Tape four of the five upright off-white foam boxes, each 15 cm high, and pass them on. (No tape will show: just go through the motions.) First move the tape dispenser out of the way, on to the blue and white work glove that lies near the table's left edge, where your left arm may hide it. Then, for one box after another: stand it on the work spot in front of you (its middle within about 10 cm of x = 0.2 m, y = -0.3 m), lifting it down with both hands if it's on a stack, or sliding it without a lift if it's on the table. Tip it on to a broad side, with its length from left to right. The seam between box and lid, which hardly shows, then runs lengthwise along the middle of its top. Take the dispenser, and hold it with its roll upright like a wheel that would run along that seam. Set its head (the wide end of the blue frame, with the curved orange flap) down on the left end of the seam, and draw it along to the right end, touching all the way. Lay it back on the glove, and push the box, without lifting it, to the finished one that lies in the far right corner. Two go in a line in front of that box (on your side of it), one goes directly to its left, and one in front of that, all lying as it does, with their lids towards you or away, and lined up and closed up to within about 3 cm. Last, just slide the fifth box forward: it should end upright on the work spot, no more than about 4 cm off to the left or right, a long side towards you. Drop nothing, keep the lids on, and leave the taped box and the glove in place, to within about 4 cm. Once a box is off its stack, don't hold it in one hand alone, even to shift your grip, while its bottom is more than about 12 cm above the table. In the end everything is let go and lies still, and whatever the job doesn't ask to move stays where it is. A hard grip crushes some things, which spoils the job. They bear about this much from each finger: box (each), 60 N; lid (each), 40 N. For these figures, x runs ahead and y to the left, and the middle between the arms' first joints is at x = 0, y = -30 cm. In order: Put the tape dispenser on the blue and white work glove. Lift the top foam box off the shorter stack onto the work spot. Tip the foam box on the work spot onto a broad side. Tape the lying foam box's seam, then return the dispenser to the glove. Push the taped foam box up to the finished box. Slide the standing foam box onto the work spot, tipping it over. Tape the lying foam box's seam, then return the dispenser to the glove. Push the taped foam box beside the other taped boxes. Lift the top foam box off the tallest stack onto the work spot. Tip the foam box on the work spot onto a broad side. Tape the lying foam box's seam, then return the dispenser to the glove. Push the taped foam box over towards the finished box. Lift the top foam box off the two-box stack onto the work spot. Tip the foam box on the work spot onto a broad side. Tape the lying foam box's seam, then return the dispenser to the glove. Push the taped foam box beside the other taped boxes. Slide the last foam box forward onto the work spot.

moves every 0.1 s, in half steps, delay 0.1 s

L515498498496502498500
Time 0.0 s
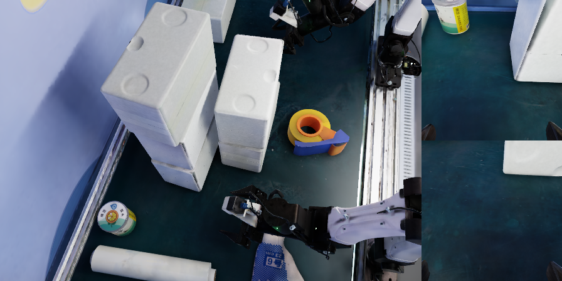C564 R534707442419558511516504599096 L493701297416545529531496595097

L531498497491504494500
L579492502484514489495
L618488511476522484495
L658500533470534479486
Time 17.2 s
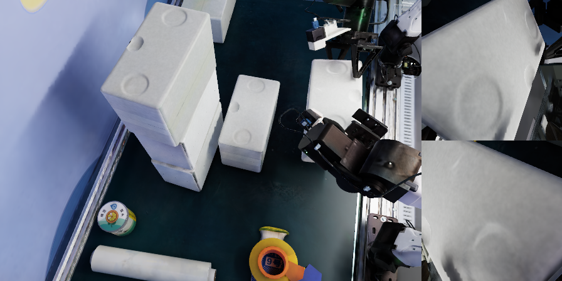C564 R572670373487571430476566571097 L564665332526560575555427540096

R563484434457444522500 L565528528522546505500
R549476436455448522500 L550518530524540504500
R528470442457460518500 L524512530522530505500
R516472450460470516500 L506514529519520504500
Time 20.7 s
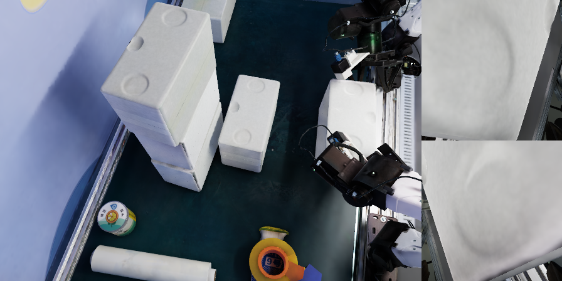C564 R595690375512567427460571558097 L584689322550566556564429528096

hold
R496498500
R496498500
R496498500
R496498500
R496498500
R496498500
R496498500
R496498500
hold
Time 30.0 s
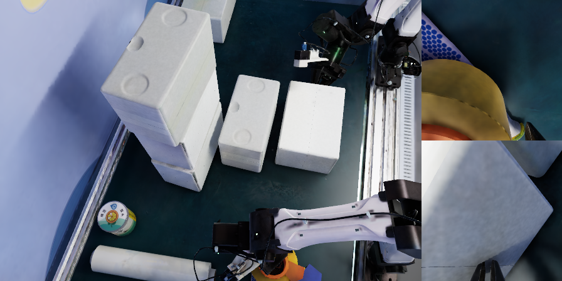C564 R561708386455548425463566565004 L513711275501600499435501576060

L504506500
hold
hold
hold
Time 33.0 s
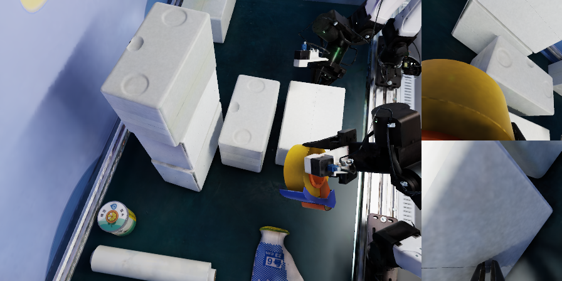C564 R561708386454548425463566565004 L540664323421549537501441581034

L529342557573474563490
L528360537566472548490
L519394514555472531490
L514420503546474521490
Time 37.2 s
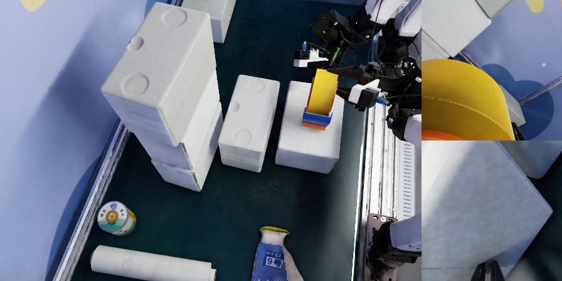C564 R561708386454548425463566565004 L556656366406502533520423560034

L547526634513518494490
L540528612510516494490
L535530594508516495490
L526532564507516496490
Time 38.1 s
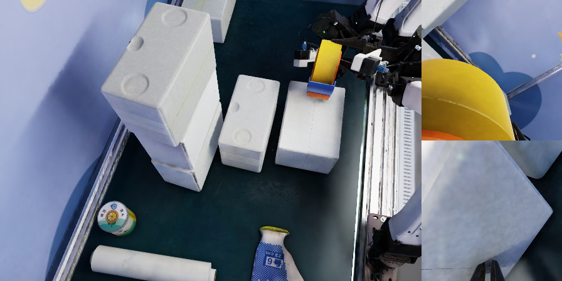C564 R561708386454548425463566565004 L561656385406501535520419556034

L516530530501514497490
L515530528501514497490
L515530528501514497490
L518532540501514497490
L521532553501514497490
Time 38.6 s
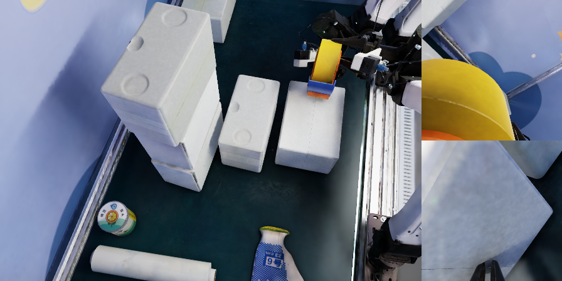C564 R561708386454548425463566565004 L561656386406501535520420556034

L522532550502514496490
L520532539501514497490
L517532527501514497490
L516532525502514496490
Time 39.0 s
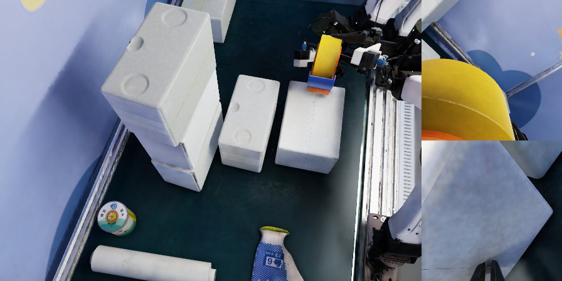C564 R561708386454548425463566565004 L562656389406501535520420556034

L517532527502514496490
L517532527502514496490
L516532525502514496490
L516532525502514496490
L518532524502514496490
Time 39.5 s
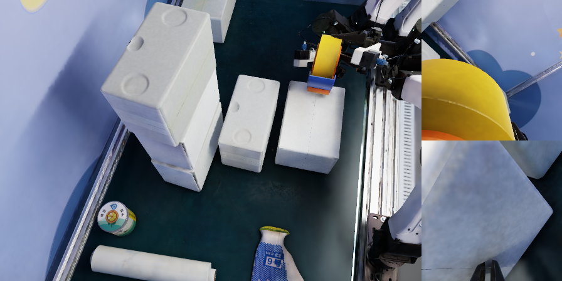C564 R561708386454548425463566565004 L562656389406501535520420556034

L518532524502514496490
L511510514503510498490
L507486503503508498490
L497456481499506498490
L488426458494504499490
R505500511 L475418431483504499490
R507500522 L460420402474500500490
R512500535503502498500 L438440371461494498490
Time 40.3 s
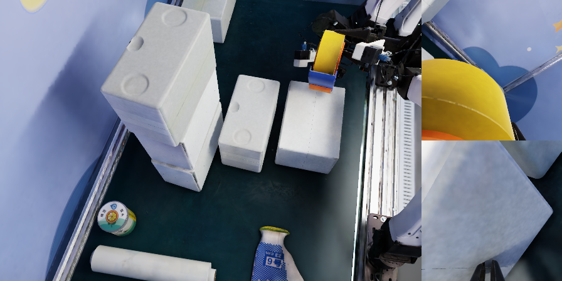C564 R561709386454549425463566566004 L562649386409504541523421557034

R514496541505504497500 L420466354451492498490
R525492562516510495500 L402488333444486493490
R536494579524518490500 L396500320440482488490
R556500607534526479506 L398512312442478480490
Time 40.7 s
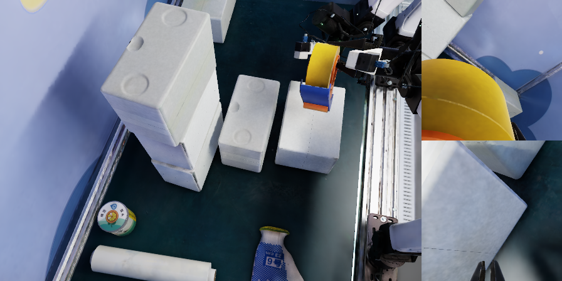C564 R561707394450552431466562571004 L551641367409514539519431569034

R574514621542530469506 L403526308442478475490
R590522623543530459525 L411542306443474465490
R602526613541526456522 L419548308446474456490
R601522597536522456533 L430562315450472444490
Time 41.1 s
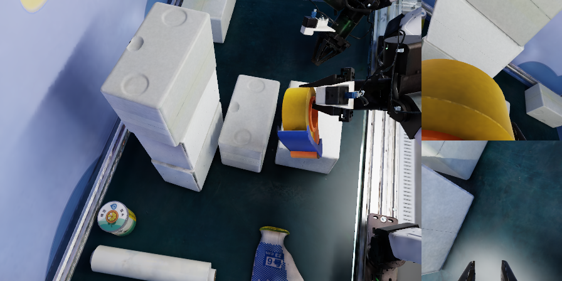C564 R566704415442567453485548587025 L534645341410536523501447585034

R597516583532518461522 L440570323456472433490
R593510576530516465534 L455584339465474423490
R591504577527516469523 L467596358471476417490
R599498586530518469532 L475612378482482412490
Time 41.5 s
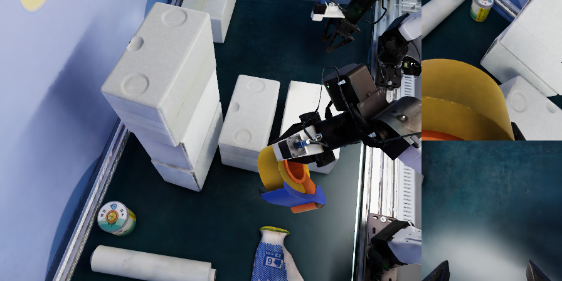C564 R577705431447581475504533594068 L521656315427568499468467589034

R607494595535520469521 L478620391491486411490
R613494585536518470513 L483622390505486414490
R612494569535514469500 L483618390515488419490
R591500539525506472500 L491610392518492434490
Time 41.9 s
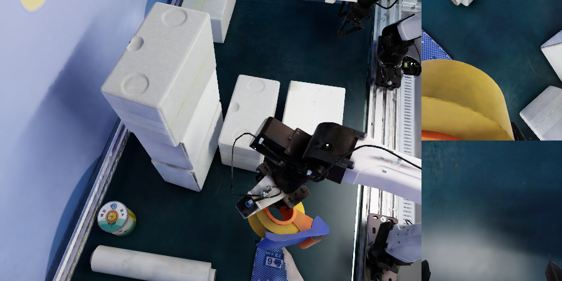C564 R591703449454589499523512597095 L514678296468594490442489581034

R571500519517502478500 L498602395518496446490
R544502503507498484500 L509586414512502462490
R527502495501498490500 L518582427506506472490
R515502490498498494500 L525576449500508481490
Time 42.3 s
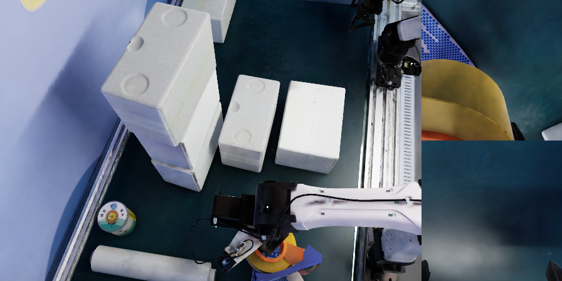C564 R600703455462592510526500597096 L511695281495600500432496573034

R512502490497500495500 L523570465497510488490
R512502490497502495500 L517556475493508493490
R512502490497504495500 L514546477492506495490
R511500491497504495500 L513528475491504496490
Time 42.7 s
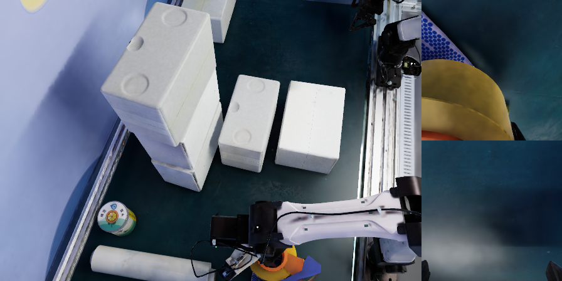C564 R601703454463592510524499597096 L512706278500600503434497575034

R507500493 L515516474491504496490
R504502495 L516506473490502495490
L521504473490502492490
L523504473489502490490
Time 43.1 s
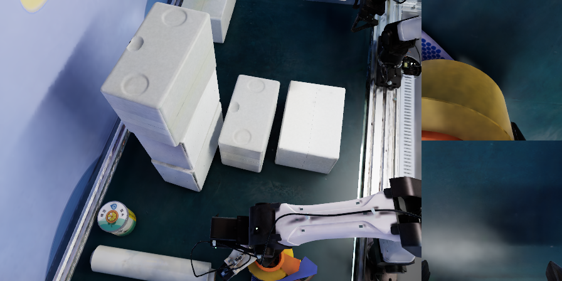C564 R602703453465593509525500597096 L511708279497600504435495576034

L526504474489502490490
L526504477489502490490
L523502481492502491490
L515500486494500494490
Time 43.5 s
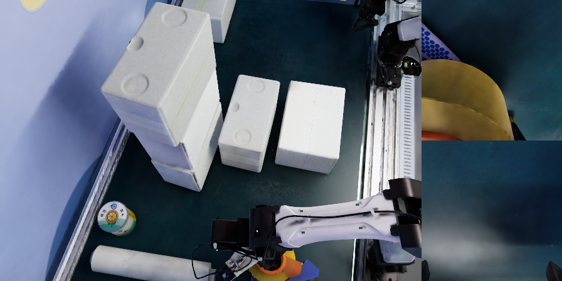C564 R602703453465593509525500597096 L512709277500600502435498576034

L507498493
L503498498
hold
hold
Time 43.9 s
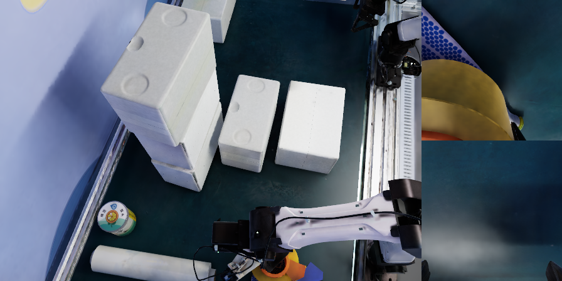C564 R602703453465593509526500597096 L514709275502600499435502576034

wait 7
L498508501
L498518501
L498526501
L491526501
L488520500
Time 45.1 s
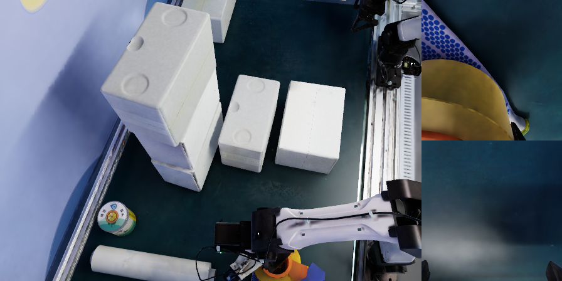C564 R602703453465593509526500597096 L515711275503600499435503576034

L487514501
L487512501501500502527
L488510503501500502527
L488510503501500502519
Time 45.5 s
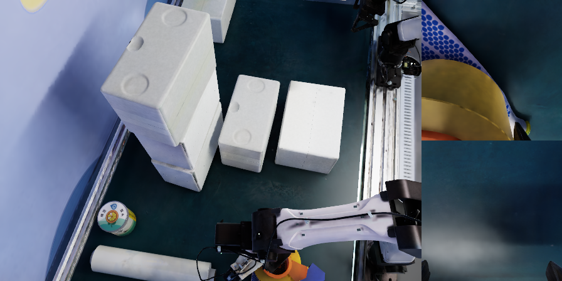C564 R602703453465593509526500597096 L515711275502600499435502576049

L488510503
L489510502
L491508501
L494484502
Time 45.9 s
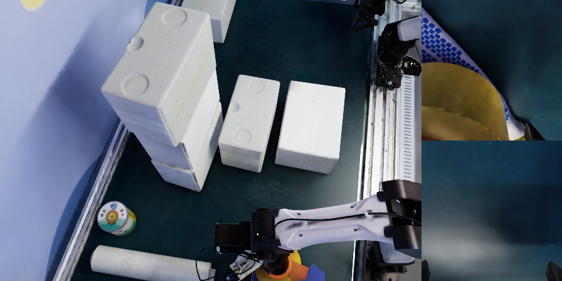C564 R602703453465593509526500597096 L515713275502600499435502576059

L496460500
L497428502
L502404503501504502500
L516410514503520505500
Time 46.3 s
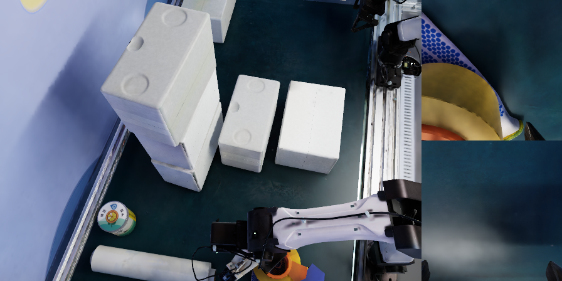C564 R602703453465593509526500597096 L513708275502600499435502576059

L531428523504536507500
L550448535507560507500
L557462549509580511500
L563468555513592513500
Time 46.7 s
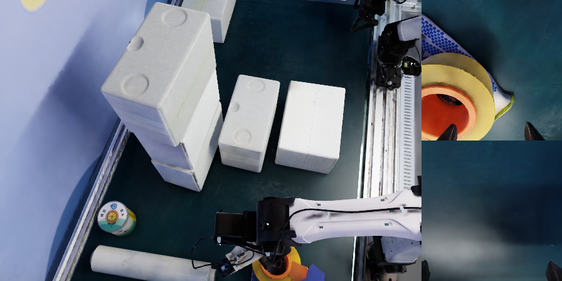C564 R602703453465593509526500597096 L514698278495600500449497586059

L561470559513598518500
L556472559514600519500
L555476560514602522500
L551478562515602524509
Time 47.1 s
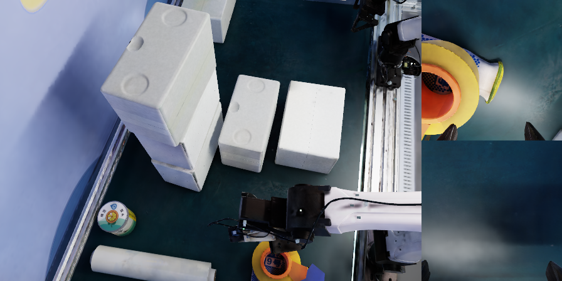C564 R602703453465593509526500597096 L523694285490599508492491599059

L551480562516602525509
L551484565516602525512
L550488568516602525508
L548494569515604524512
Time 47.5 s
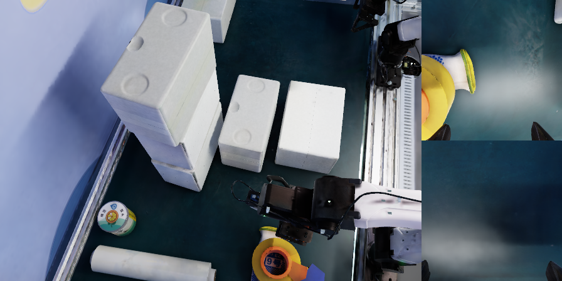C564 R602703453465593509526500597096 L531692293488597519539488591073

L547496570515604524509
L543500572515602524512
L542502575515602524508
L539508577517602523509
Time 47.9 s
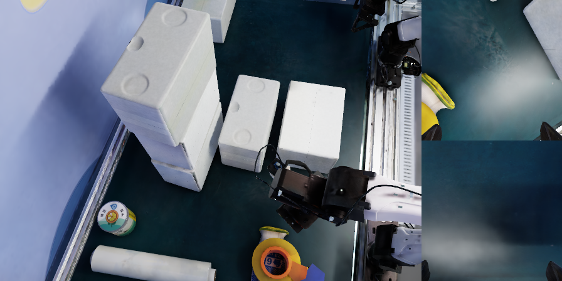C564 R602703453465593509526500597096 L538693302492596528579489561088

L535514577516604521505
L529524579513600518500
L524534579511598514500
L519534571511584510500
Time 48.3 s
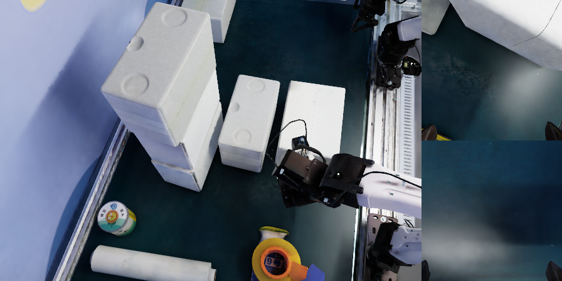C564 R602703453465593509526500597096 L543697312500595532599495516095

L512530564511572510500
L506516551513552509500
L502504541514536508500
L499492532515522505500
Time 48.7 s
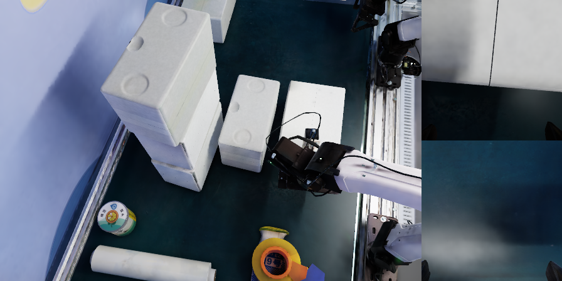C564 R602703453465593509526500597096 L545704319508595530599497483095

L499488524514514503500
L502486522513510501500
L504486521512508500500
L503486519512506500500
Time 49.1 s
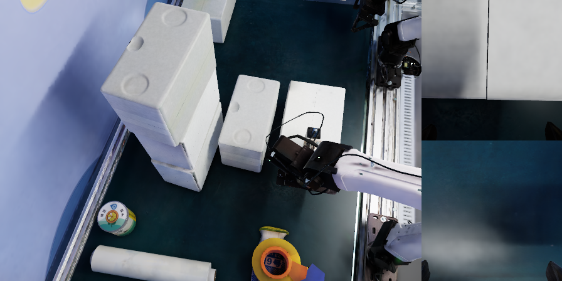C564 R602703453465593509526500597096 L544704320508595531598499478095

L503486519512506500500
L502486518509506499500
L501490513507504500500
L502494506
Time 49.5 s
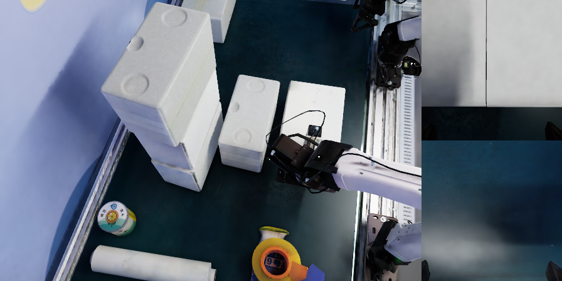C564 R602703453465593509526500597096 L544703322509594534597500476095

hold
hold
hold
hold
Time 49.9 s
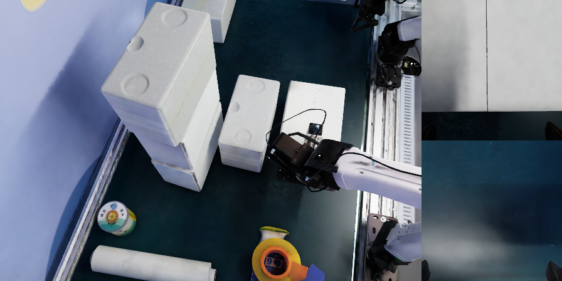C564 R602703453465593509526500597096 L545702323509593536597500475095

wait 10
L505500516
L509500532
L517500565503496498500
L519500590506492498500
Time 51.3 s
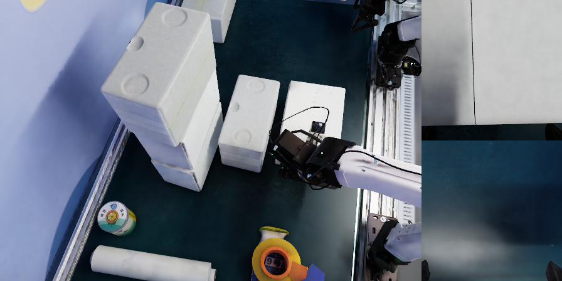C564 R602703453465593509526500597096 L547702326510593536596500473095

L519500613511486498500
L517498629517484497500
L519492654524482497500
L515488670529480498500
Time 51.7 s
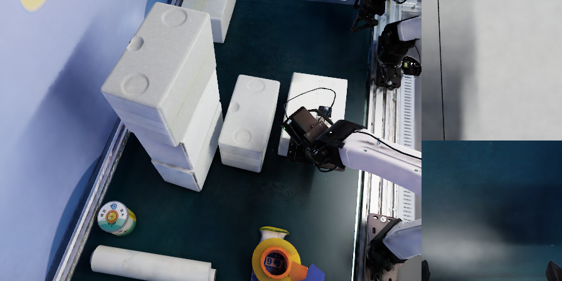C564 R602703453465593509526500597096 L554705338512593535597497475095

L511482682535480499500
L508480689538482500500
L506476693538482500500
L502476695540484500500
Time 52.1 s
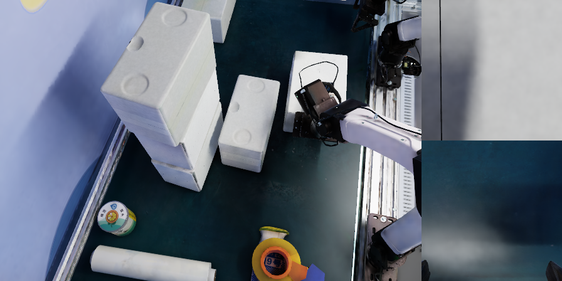C564 R602703453465593509526500597096 L560706359513589543598496479095

L502474698540488500500
L501472696540490500500
L501472696540494500500
L502472695540498500500
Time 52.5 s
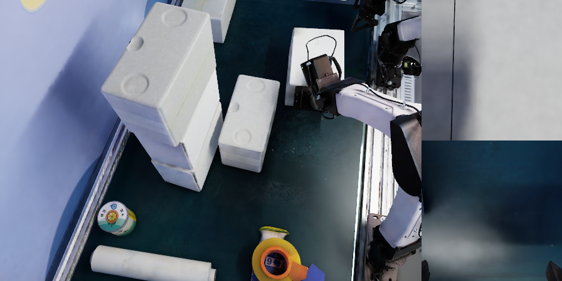C564 R602703453465593509526500597096 L562707383513584553598497482095

L505474691540502500500
L509476691539504499500
L513478681538506497500
L516478672537508495500
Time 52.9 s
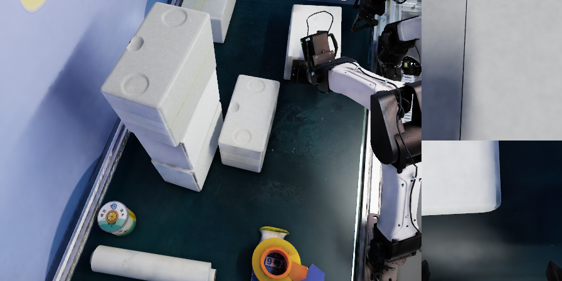C564 R602703453465593509526500597096 L563707409514577563598498481095

L519478646533510496500
L520482625528510496500
L518486593523508495500
L518490569518506495500
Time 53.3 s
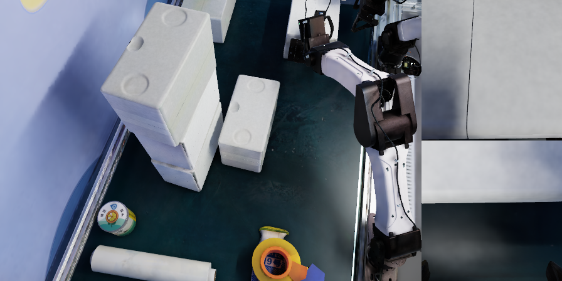C564 R602703453465593509526500597096 L565706429517569571597500477095

L516494544512504497500
L514496534511504498500
R489500502 L513496525511504498500
R480500506 L511494521511504498500
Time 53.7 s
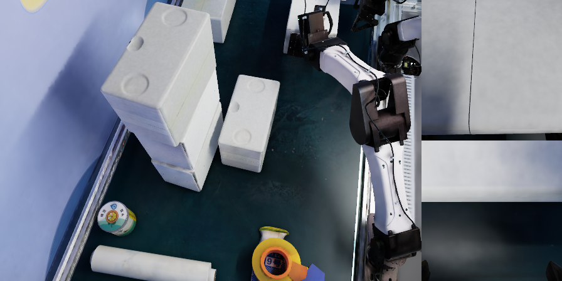C564 R602703453465593509526500597096 L565705432518567572597500476095

R452500514499500503500 L502478485511504498500
R429500526 L492462450511504498500
R409496539504506507500 L484444422509502499500
R395490552509510511500 L470404427517502501500
